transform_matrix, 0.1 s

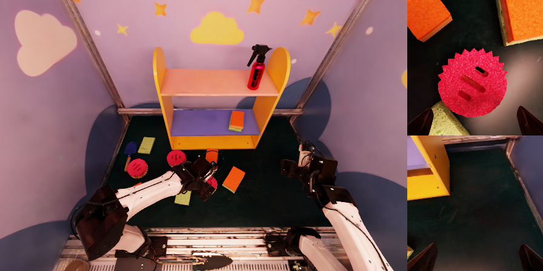R 288 -347 176, 78 -12 -62, -15 -99 0, 96. L 232 58 75, 26 -28 -92, -73 -68 0, 97. Camera -54 62 799, 63 -1 -78, -1 -100 1
right matrix: 0.611 -0.149 0.777 0.288 -0.095 -0.989 -0.115 -0.347 0.786 -0.003 -0.619 0.176; gripper: 0.096
left matrix: 0.628 -0.732 0.264 0.232 -0.676 -0.681 -0.281 0.058 0.386 -0.002 -0.923 0.075; gripper: 0.097

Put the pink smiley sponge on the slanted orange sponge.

right matrix: 0.611 -0.149 0.777 0.288 -0.095 -0.989 -0.115 -0.346 0.786 -0.003 -0.619 0.176; gripper: 0.097
left matrix: 0.633 -0.731 0.255 0.239 -0.680 -0.683 -0.268 0.054 0.370 -0.004 -0.929 0.046; gripper: 0.098
